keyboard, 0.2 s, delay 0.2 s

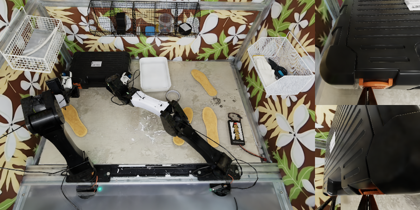R -240 800 614, -48 52 71, 61 78 -16, 0. L -460 813 609, -1 56 83, 100 0 1, 0. Camera 871, 2 85 52, 100 -2 0

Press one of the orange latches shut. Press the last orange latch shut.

-
